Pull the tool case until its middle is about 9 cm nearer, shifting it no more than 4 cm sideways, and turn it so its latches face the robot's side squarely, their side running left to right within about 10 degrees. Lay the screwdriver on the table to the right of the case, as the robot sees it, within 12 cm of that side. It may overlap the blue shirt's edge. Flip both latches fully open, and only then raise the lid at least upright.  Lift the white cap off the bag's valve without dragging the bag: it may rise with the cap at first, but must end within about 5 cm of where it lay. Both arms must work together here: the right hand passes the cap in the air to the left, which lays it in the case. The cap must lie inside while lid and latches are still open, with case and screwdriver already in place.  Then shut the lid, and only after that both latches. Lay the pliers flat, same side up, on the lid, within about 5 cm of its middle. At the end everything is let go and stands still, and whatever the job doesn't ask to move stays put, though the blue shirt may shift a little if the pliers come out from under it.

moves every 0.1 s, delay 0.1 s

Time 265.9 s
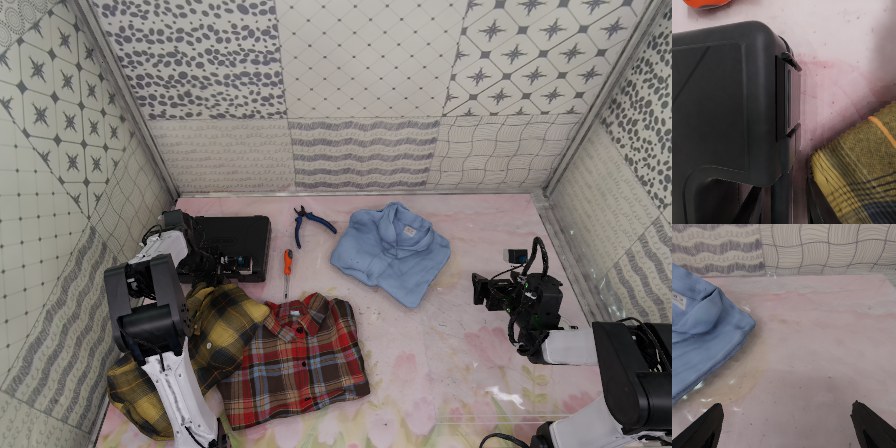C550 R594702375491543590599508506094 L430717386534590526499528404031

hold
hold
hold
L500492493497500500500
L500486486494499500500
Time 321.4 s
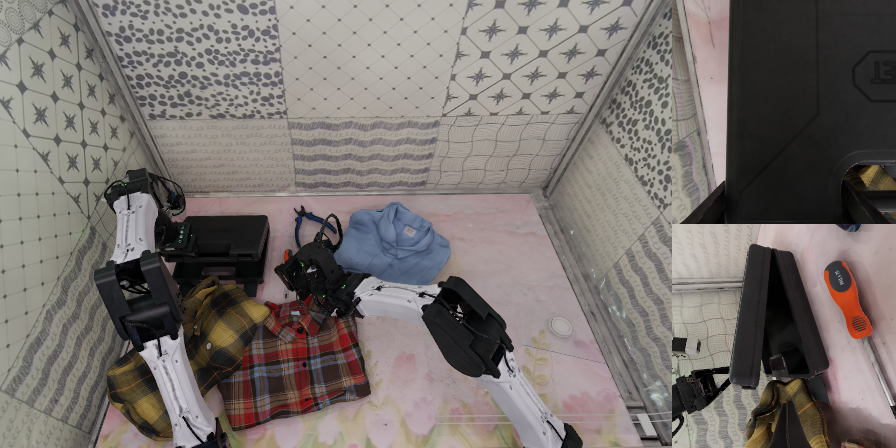C550 R464699380430545555534590471000 L403698392501598520600499500075

L500495501
L500496499
L501496498
L501496498
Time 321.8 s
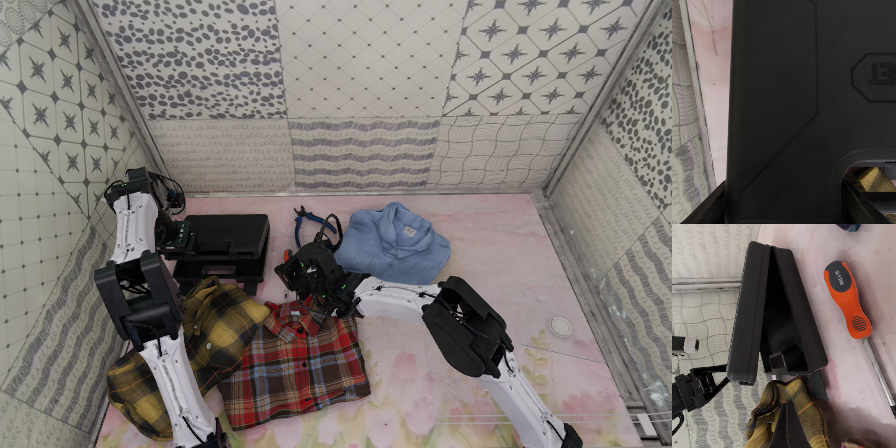C550 R464699380430545555534590471000 L403698393501598522600499500075

L501497497
L501499497
L501500496
L501500496
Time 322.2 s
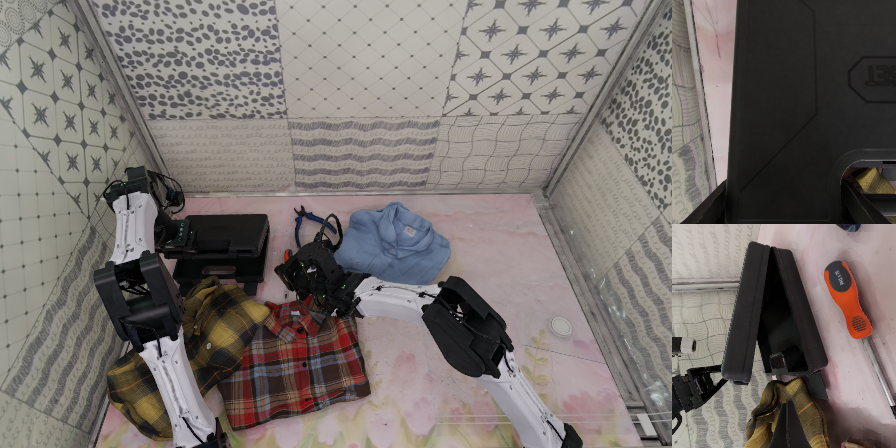C550 R464699380430545555534590471000 L403697394500597523600500500075

L501501496
L501501497
L501501497
L501501498
L501501498
R497506501499501499500 L501501498
R495511502498501497500 L501501498
R486518506498501497500 L501501498
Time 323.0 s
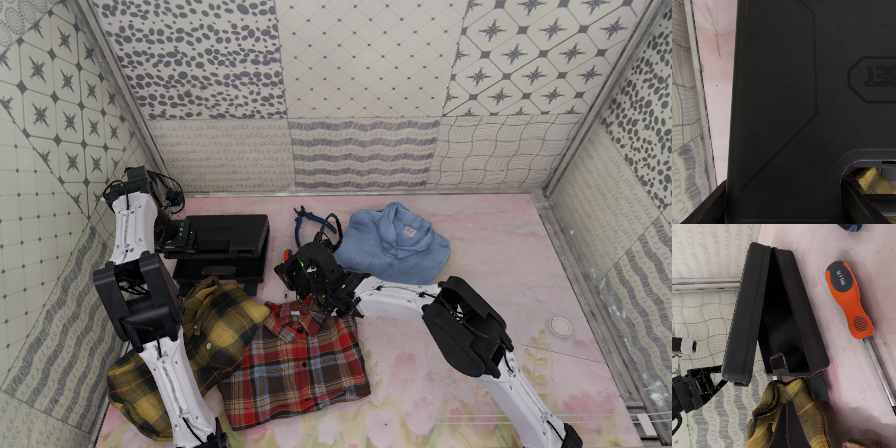C550 R463698381429544555534590472000 L403697394500597523600500500075

R479532508496501495500 L501501498
R475547510495500493500 L501501498
R476554507493500491500
R484548502493500492500
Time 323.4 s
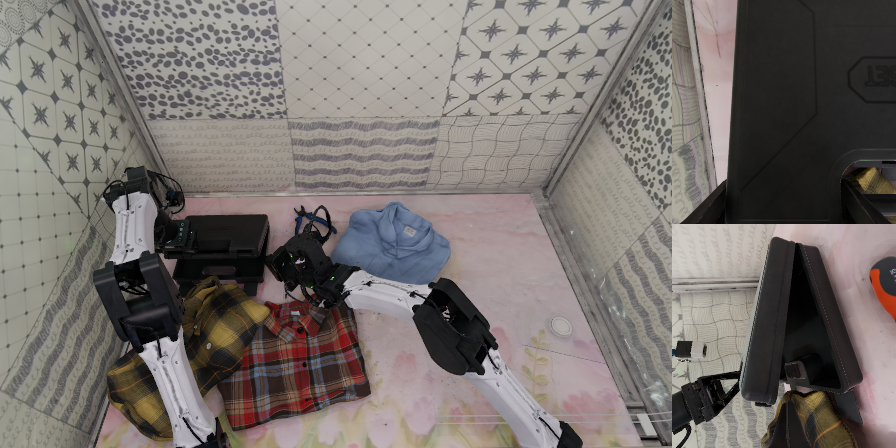C550 R456697386428541556532591473000 L403697394500597523600500500075

R487537501495500493500
R489528502496501495500
R489523502497501496500
R492521500497501496500
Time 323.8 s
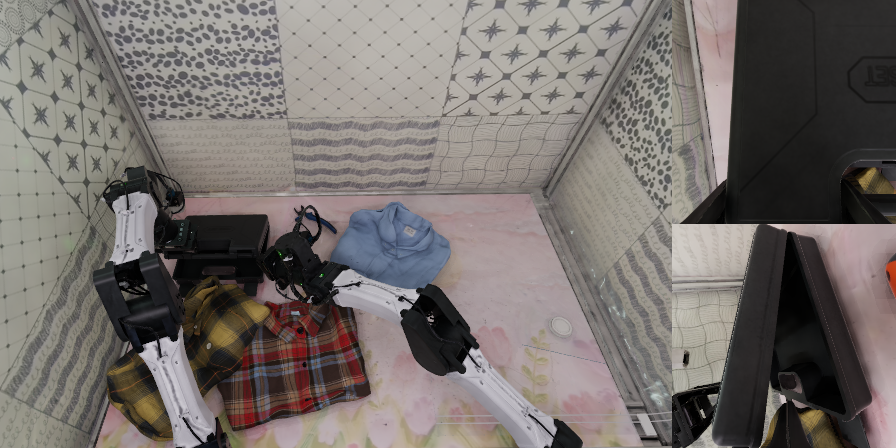C550 R451700389429543555533590473000 L403697394500597523600500500075

R495520498496501496500
R495515498498501497500
R495510498499501499500
R495509498
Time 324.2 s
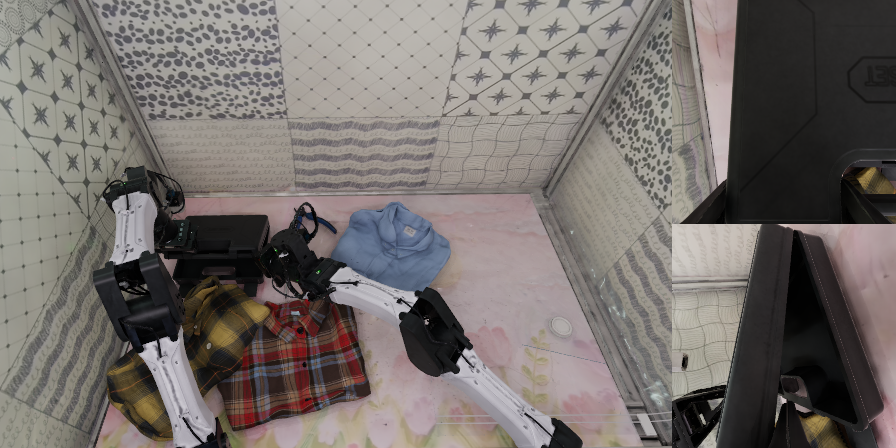C550 R449700390429545555535589472000 L403697393500597523600500500075

R495509498
R495509498
R495509498
R495509498
